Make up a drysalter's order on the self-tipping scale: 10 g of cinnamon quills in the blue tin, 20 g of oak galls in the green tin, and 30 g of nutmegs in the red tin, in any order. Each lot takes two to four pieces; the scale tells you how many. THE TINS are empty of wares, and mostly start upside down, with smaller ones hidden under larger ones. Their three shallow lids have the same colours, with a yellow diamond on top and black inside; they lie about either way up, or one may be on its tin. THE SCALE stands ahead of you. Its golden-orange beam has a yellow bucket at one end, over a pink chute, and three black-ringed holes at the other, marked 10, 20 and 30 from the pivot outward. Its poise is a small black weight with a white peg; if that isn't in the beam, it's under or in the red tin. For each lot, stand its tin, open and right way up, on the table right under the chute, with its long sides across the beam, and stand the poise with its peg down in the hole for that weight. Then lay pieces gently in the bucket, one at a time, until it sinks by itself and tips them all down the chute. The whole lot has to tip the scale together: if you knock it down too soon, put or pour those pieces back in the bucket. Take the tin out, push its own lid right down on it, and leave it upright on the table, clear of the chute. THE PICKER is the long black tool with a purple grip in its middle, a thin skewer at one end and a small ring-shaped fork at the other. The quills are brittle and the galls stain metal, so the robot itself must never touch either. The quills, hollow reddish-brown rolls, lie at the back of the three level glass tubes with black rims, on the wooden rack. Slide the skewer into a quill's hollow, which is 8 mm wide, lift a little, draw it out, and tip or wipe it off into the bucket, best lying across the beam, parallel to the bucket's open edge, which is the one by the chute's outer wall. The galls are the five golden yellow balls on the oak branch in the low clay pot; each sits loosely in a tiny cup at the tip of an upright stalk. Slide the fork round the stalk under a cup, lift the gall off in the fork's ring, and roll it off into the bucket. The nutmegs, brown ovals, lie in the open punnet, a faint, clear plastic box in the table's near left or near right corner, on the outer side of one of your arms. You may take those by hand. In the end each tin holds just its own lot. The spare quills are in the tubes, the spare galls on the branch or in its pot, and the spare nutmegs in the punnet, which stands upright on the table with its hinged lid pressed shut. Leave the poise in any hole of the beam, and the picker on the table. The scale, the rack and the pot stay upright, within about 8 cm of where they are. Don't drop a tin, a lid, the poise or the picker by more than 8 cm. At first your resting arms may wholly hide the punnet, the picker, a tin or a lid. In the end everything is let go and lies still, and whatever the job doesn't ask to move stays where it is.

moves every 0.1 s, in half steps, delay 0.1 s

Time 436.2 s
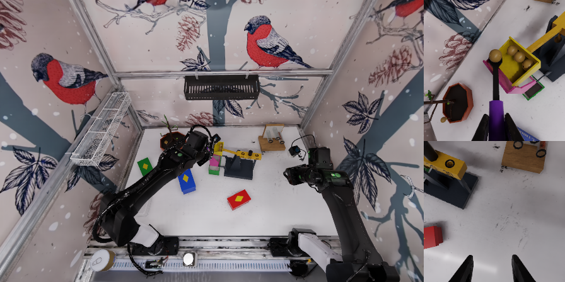C550 R582673346487582555597499524040 L487666373523568569555550433015

L498514502512538542490
L500514502510538540490
L500514502511534538490
L500514502509532534490
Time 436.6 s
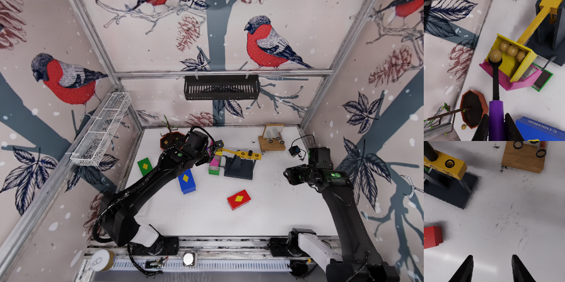C550 R582673346487582555597499524040 L487666373523569569531562428015

L500512500505522523490
L500512500502512512490
L500512500499506506490
L500512500
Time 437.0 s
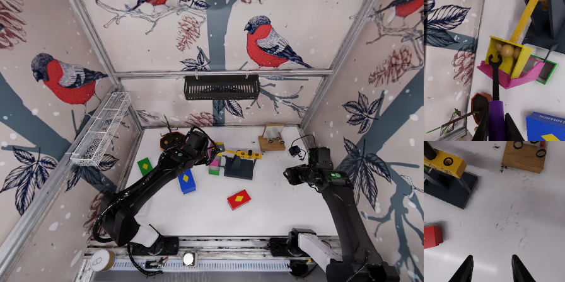C550 R582673346487582555597499524040 L487666373522569569519567428015

L500512500
L500512500
L500504500500500500490
L498494500502500498490
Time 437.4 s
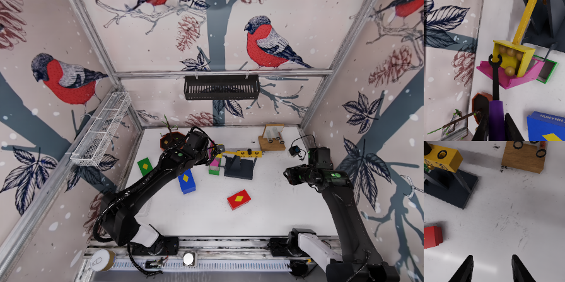C550 R582673346487582555597499524040 L487666373522569569518567428015

L498478498505500495490
L497464495509500493490
L497456495509500491490
L497450495512500490490
